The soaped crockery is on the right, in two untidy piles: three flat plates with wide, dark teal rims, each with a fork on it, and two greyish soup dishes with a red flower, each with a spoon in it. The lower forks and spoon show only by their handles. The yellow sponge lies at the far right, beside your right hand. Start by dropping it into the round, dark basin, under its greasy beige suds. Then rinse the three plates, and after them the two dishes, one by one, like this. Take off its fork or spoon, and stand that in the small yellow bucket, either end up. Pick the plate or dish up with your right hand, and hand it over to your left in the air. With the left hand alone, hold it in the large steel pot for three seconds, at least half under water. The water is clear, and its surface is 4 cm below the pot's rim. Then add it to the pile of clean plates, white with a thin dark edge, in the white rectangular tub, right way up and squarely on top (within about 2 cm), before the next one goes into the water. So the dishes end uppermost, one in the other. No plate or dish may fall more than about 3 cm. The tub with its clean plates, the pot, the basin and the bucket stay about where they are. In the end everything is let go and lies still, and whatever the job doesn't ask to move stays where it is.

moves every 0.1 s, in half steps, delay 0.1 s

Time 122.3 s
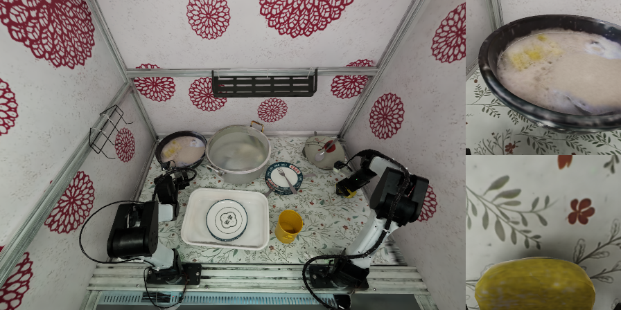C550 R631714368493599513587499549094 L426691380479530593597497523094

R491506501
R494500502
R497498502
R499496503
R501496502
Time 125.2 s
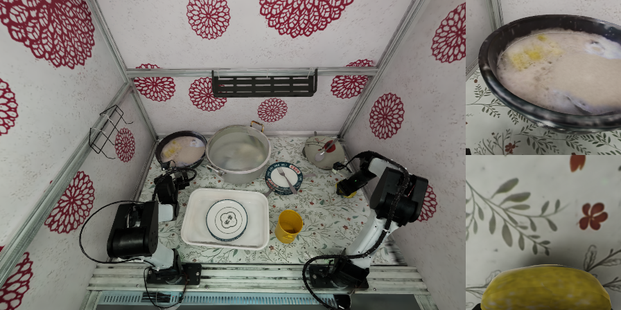C550 R629715367491599514587501550066 L426691380479530593597497523094

R502496503502500499491
R502498503502500499491
R501498502502500499491
R501498502502500499491
R501498502502500499491
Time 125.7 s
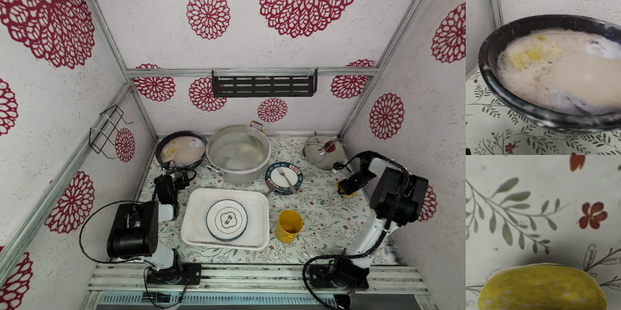C550 R630715367491599514587501550050 L426691380479530593597497523094

R501498502502500499491
R501500502500500500491
R501500502500500500491
R501500502500500500495
R501500502500500500495
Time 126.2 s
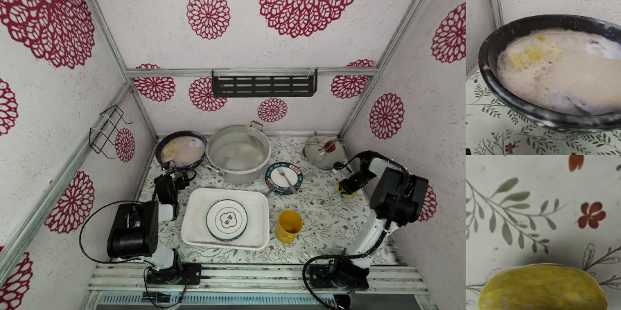C550 R630715367491599514587501550047 L426691380479530593597497523094

R501466502500500500495
R499432503500500500506
R478388502500506507500
R452360495499512513500
R395384488492524529500
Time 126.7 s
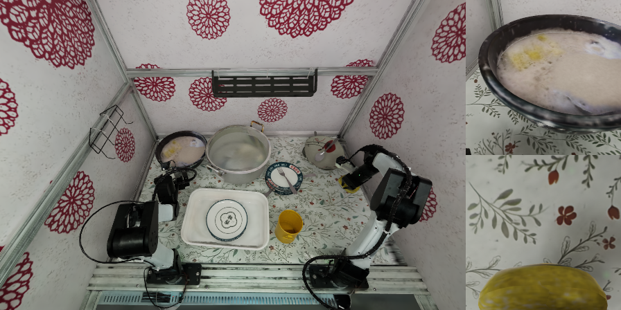C550 R631700370493598518587497548047 L426691380479530593597497523094

R343420484488534545500
R308456482483542556500
R305470484482550561500
R310470488483556563500
R313466493483560563500
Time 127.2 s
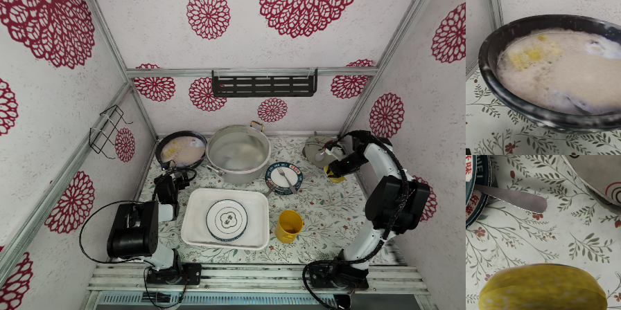C550 R599685371473594520593520531047 L426691380479530593597497523094

R315462499485560562500 L531484490500510493500
R316460508488560562500 L563470476501518487500
R319460513489560561500 L611442458502532477495
R320458519489560561500 L643426449502544470495
R322454526491560560500 L658428440497548466491
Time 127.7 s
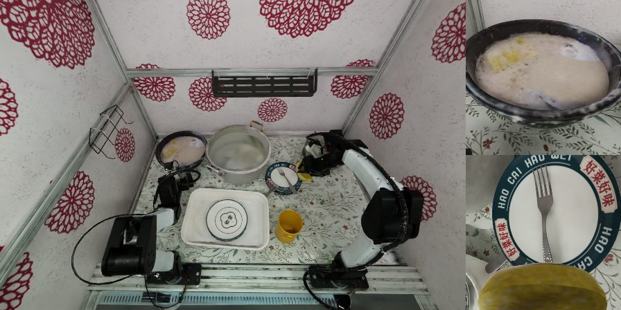C550 R564677370452584526587550501047 L439681375494527596599489509090

R322450530492560562500 L662444435491550463491
R325448533494562561500 L661452436486550464491
R327446537494562561500 L657444438486550464491
R332444541495564560500 L657428441491548463491
R334440544497564559500 L656418439492548462491
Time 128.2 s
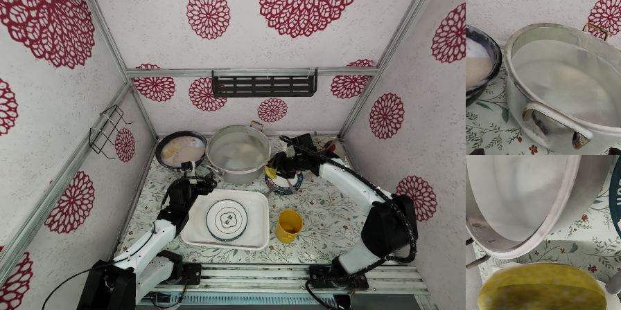C550 R528669370437568538563573474047 L473668362534526591591468475073

R358450545498560553500 L635424447495540465491
R379464548497554547500 L611430455497532469493
R429478552500542533500 L565450475499518479500
R465478549502530522500 L531468492499508487500
R487480539505520516500 L508476502500502493500
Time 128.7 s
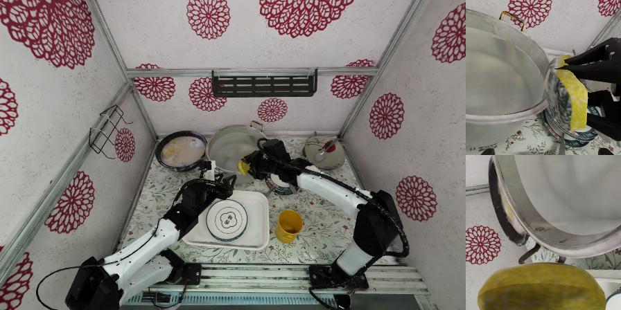C550 R507664372435556551538583458047 L494660353556522580578454458064

R490484533506512510500 L502476503
R488492526507508507500 L502474503
R489494524506506506500 L503474505
R491496520506504506500 L502476503
R494498513504502502500 L501486502
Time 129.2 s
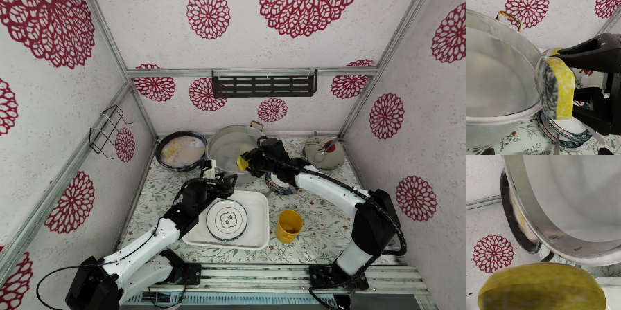C550 R507662375436553556533584458047 L494657354556520580577452458064

R497496507 L500496500
hold
hold
hold
hold
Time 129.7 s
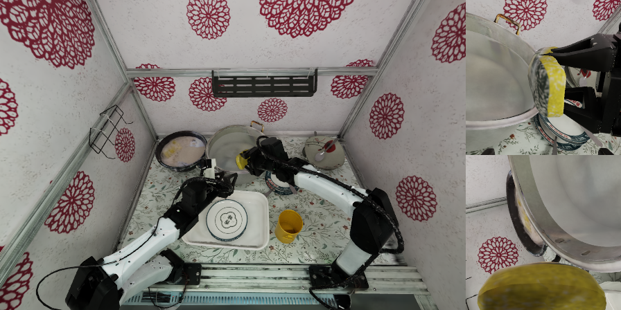C550 R506662376436552557532585459047 L494657354557520580577452458064

hold
hold
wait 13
L511498517
L522498531
L537500550
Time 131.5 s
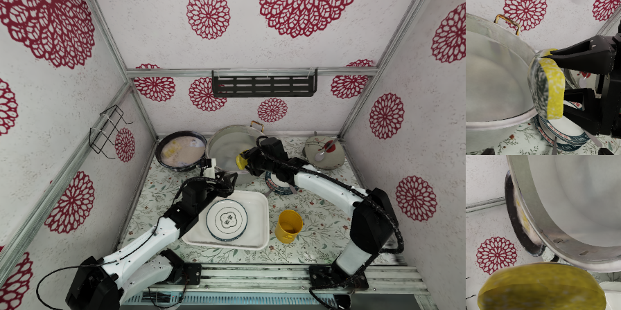C550 R507662376436552557533585459047 L496657355557521580577452458064

L543504560
L542502559
L540498555506498494500
L532494543506498494500
L528494537507498496500
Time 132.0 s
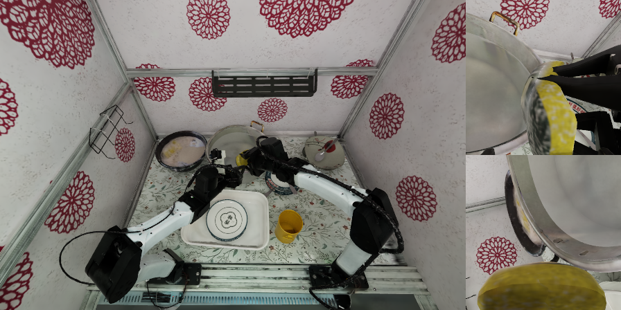C550 R506662376436552557533585459047 L503659366556522579577452459064

L518494521505500497495
L510496512505500497495
L506498506503500498491
L505500504502500499491
L505504504500500500491
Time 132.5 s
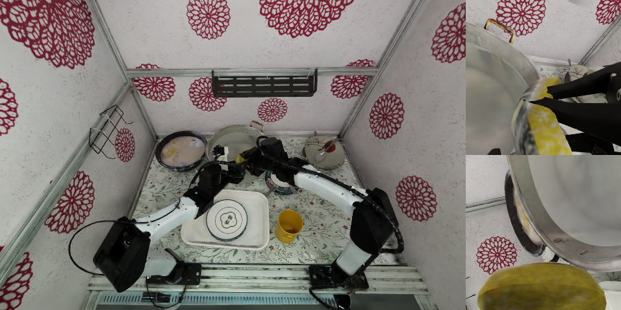C550 R506662376436552557533585459047 L505658369557520580577452458052

L505506504500500500491
L504506502500500500491
L503502501500500500491
L502500499500500500491
L502500499500500500491
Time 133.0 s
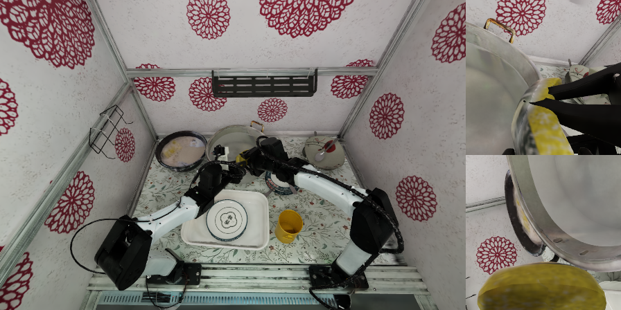C550 R506662376436552556533585459047 L505658369557520580577452458036

L500500500500500500491
L500500500500500500491
L502500499500500500491
L503500498500500500491
L502500499500500500491
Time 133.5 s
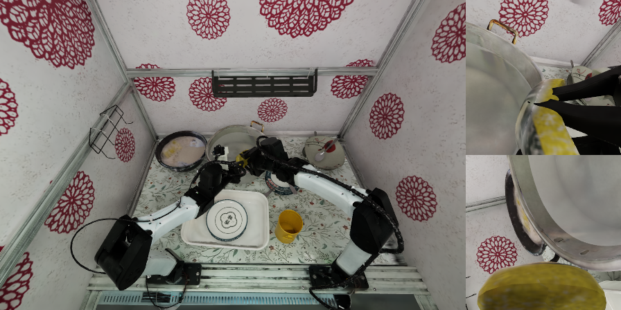C550 R506662376436552556532585459047 L505659370555520581578452459021

L502500499500500500491
L502500499500500500495
L500500500500500500495
L502500499500502500495
L500500500500502500506
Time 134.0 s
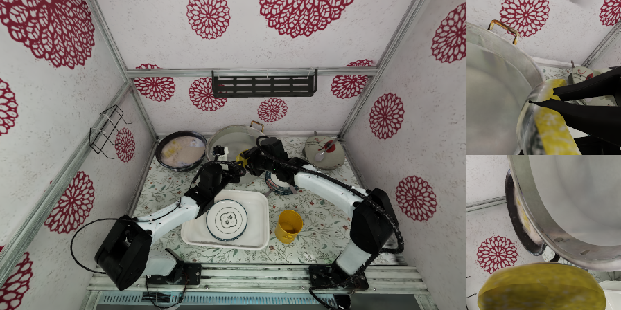C550 R506662376436552556532585459047 L505659370555520581578452459020

hold
hold
R500502500500500500533
R500502500500500500533
R500502500500502500519
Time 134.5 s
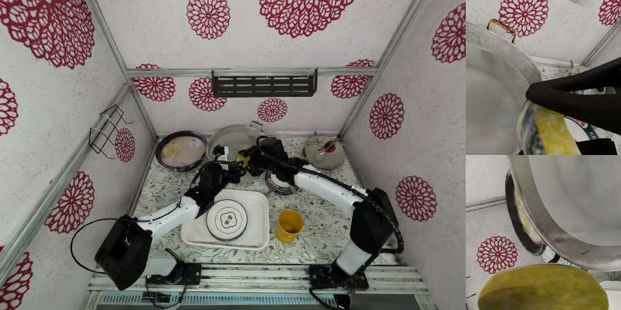C550 R506662376436552556532585459079 L505659369556520580577452458020

hold
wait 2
R526484481
R550466459
R592466455501484476495
R626464463500470452495
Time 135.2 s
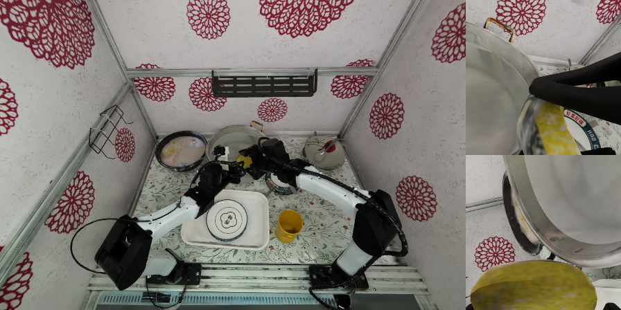C550 R511660373437554556535584458078 L505659369557520580577452458020

R641488486502454428491 L476494477499496498500
R634516491498442411491 L457488454
R625548484490432399491 L410494481486482485500
R626576479482428393491 L375506523471468473500
R636584475480428390491 L356530572456456464500
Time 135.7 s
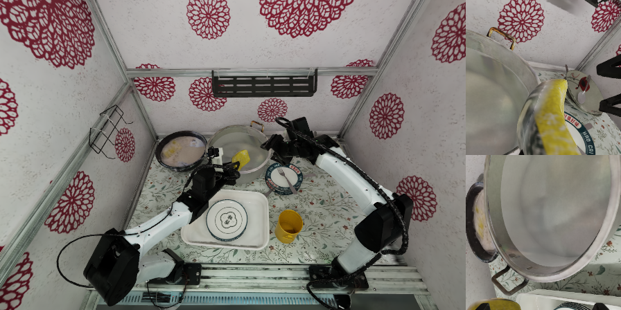C550 R535656380456577546578558477062 L495652368552515584576447463020

R646570476481430389491 L363550587447456458500
R633552475484438401491 L377542590447458451500
R616538478486446414491 L382530590450458447500
R581526475487462442491 L379530589451458446500
R553514478489476464491 L378534587451458446500
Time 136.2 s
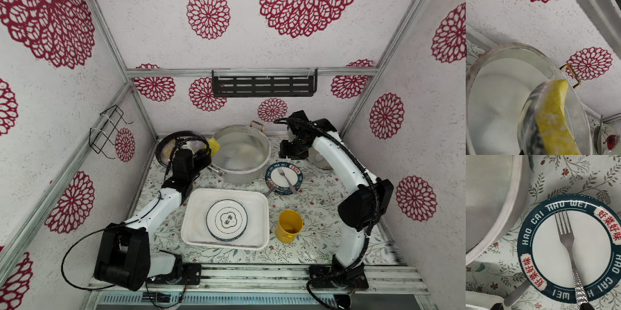C550 R555666380491594533600507506045 L465657389527529592564423506020

R530506481490488480491 L379550586451456446500
R518502484492494488495 L382562582450456444500
R515502486493498493500 L387582576455454444500
R512502485492498495500 L390596573459454443500
R509502487493500497500 L404614566464456447500
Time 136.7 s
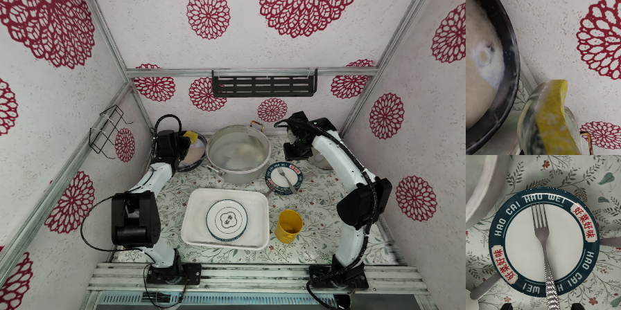C550 R558667379497595530599500512036 L439666410510545589531414540020

R505500492 L415622561469460451500
R502502496 L445622552476470463500
L465618546486478474500
L483596537495486484500
L491574534501492490500
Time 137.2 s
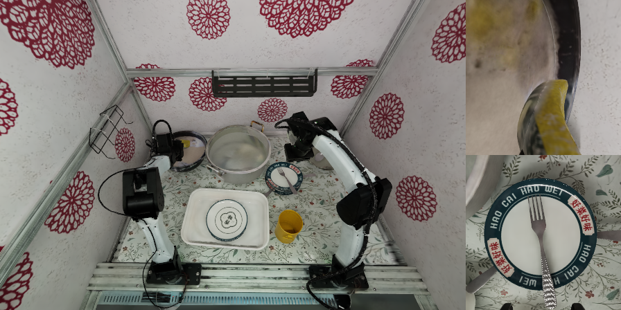C550 R559667378498596528599499512036 L429692421505557582505418557020

L492532524504494495500
L494506516505494497500
L494492509505496497500
L494492506
L497500502
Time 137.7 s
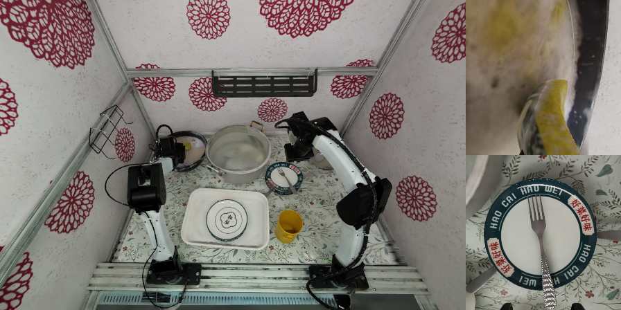C550 R559667378498596528599499512036 L428695424505556583503417556019

L496502500
L496502500
L497504499
L497504499
L496506498
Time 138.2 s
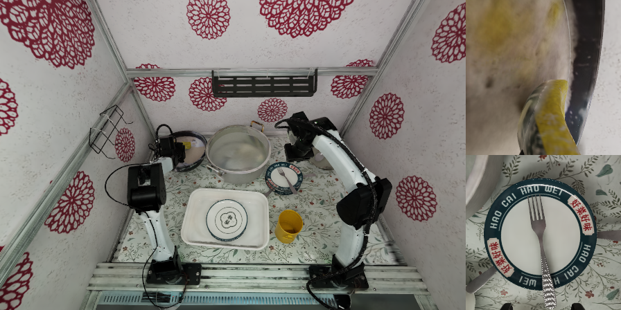C550 R559667378498596528599499512036 L428695424505555583502417555019

L496506498
L496506498
L496506498
L497506499
L499506498
L499504498
hold
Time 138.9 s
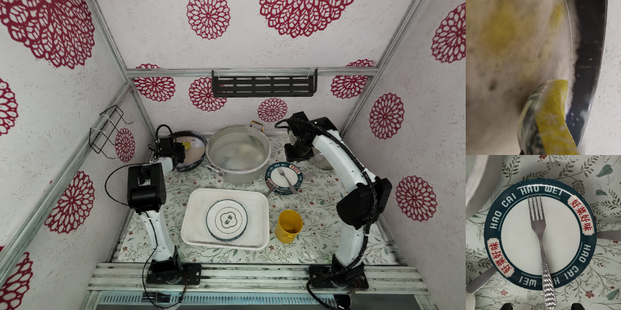C550 R559667378498596528599499512036 L428696424504556583501417556019

hold
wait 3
R502532492494494499500 L502500499498500501538
R505564485488488496500 L502500499500500500538
R508610471479480492500 L502500499500500500521
R507628467473472491500
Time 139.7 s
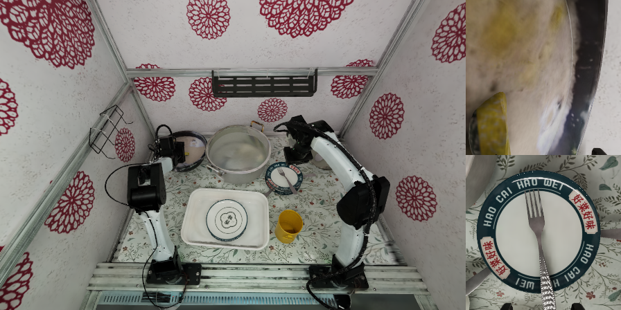C550 R560677376500598521599497514036 L428696424504556583501417556056

R502624477480472494500
R498616489489476498500
R496594498496484500500 L501482483
R495572503501488502500 L501466464
R495546510504492502500 L510426430502510499495
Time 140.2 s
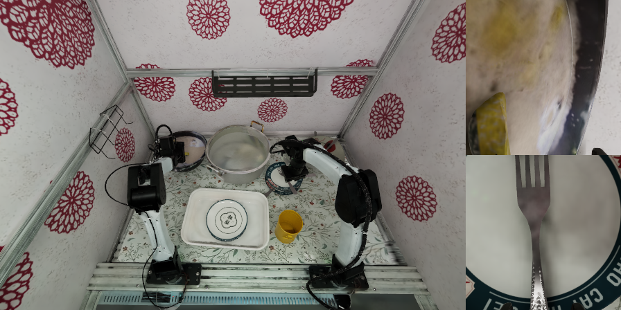C550 R562699371502599510597495525036 L428696423504556583501417556056

R495534508504494502500 L519382403504518500495
R497522502 L529346389512528500490
R498516497 L540340384513538499493
R498510494 L546378393508538497492
R501508490496496500500 L548418403501538497495
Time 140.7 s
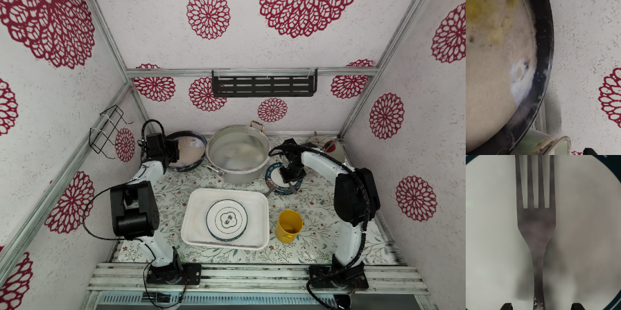C550 R561702374501599514597495525036 L430666405514547587508412546043

R501508487496496500500 L538472433493528497500
R501508487496496500500 L530506457489520498500
R500508488496496500500 L521520473489512498500
R500502493 L515516479492508498500
R500500496 L511510484496508498500
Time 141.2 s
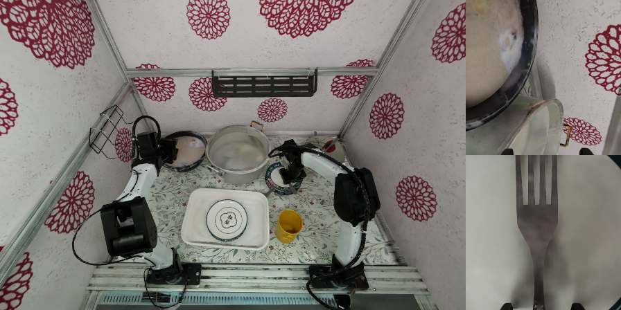C550 R561704373501599512596496527036 L433662398522549585512413547041

R500500496 L510508486496506498500
L509502487
L505494492
L502492496
L502492499
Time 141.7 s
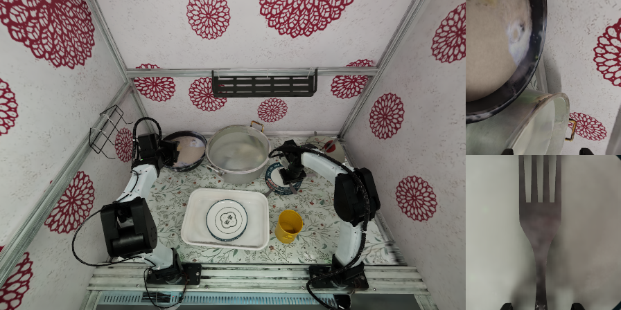C550 R561704372501599512596496528036 L435663396525550583512414549041

hold
hold
hold
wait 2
R500498500500500500464
R500496500500500500464
